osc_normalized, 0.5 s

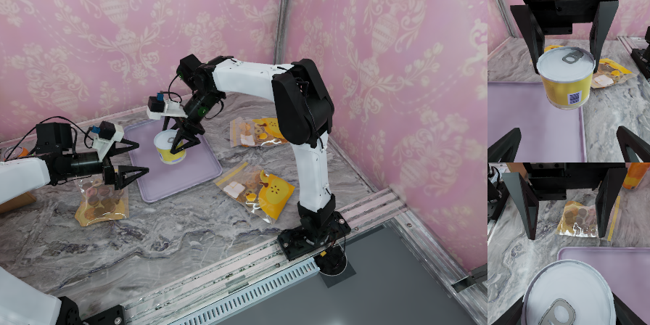R 335 -22 192, -8 76 -64, 100 7 -3, 74. L 324 72 174, 8 -93 -36, -100 -9 0, 95. Camera -200 -9 712, 58 -25 -78, -40 -92 -1

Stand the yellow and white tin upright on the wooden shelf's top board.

[0.005, -0.001, 0.004, 0.000, -0.006, -0.009, -0.26, 0.001, -0.001, 0.005, -0.003, -0.002, -0.004, -0.99]
